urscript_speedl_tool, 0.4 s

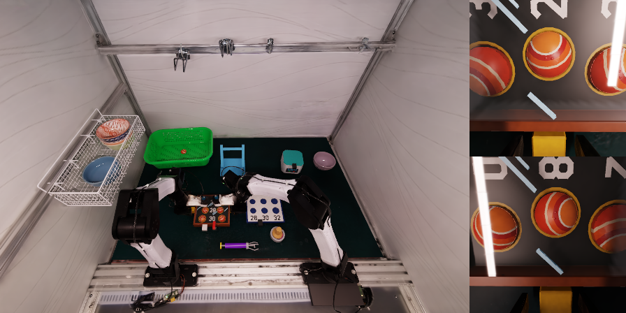R -5 849 395, -22 98 -1, -1 0 100, 42. L -218 851 395, 21 98 1, 0 1 -100, 42. Camera 874, -1 76 65, 100 1 0

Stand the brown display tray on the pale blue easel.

speedl(in_tool([0.000, 0.000, 0.000, -0.02, 0.01, -0.01]), a=5) # right
rq_move(255) # right
speedl(in_tool([0.002, 0.000, 0.001, 0.00, 0.02, -0.01]), a=5) # left
rq_move(255) # left
